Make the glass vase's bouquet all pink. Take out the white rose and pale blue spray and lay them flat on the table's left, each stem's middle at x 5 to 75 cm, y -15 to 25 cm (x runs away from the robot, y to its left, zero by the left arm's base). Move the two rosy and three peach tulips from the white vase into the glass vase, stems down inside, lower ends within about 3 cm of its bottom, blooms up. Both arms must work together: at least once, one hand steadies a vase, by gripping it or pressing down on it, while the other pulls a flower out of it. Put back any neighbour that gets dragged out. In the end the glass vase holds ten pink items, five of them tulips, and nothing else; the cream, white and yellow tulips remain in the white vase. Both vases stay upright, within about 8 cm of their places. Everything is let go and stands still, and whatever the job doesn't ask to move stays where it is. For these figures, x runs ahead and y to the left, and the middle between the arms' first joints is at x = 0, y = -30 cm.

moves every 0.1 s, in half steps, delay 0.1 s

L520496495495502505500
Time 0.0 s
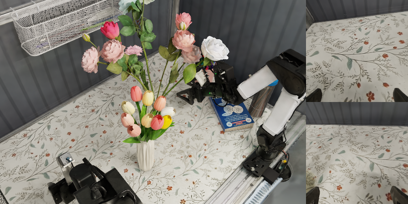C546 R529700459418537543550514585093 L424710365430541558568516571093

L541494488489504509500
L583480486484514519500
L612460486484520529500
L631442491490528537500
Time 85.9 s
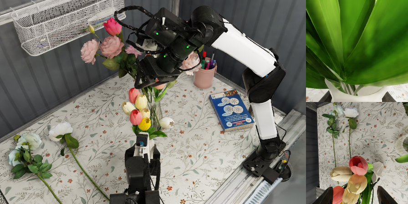C546 R491639397443582500566546560057 L493695385509523597600500491059

R454530516488482505500
R454536502493484504500
R453536491495488505500
R453546489498492501500
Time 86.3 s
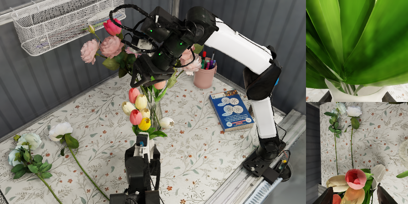C546 R487643401442581494562549561057 L493695385509523597600500491059

R459542491499494502500
R467534493499494502500
R475530493498496499500
R481516493498496501491
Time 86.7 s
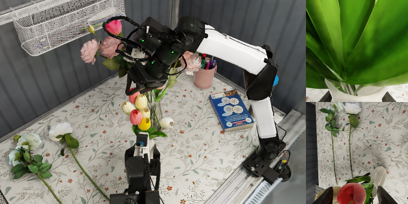C546 R484650401443582493562548561057 L493695385509523597600500491059

R486512492498496501491
R488512490498496499481
R492510492498496499486
R490504493498496499460
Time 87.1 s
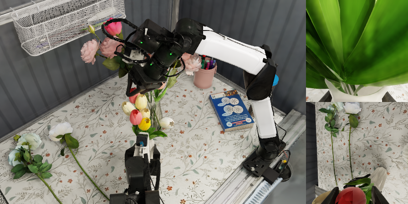C546 R483651401443582492562549561039 L493695385509523597600500491059

R490502493498496499465
R490500493498496499476
R490506493498496499476
R490514493499496498476
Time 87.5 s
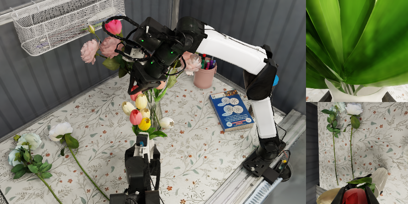C546 R483649400442581492562549561025 L493695385509523597600500491059

R490518493
R490518493
R489518495
R491516495
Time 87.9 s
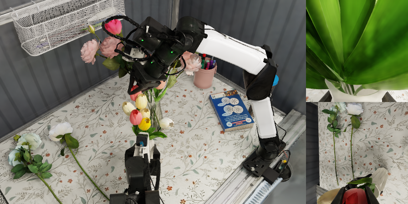C546 R483649400442581492561550562025 L493695385509523597600500491059

R493508496
R497498497
hold
hold
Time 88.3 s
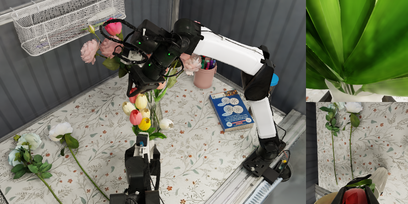C546 R482651400444582491561549562024 L493695385509523597600500491059

hold
hold
hold
hold
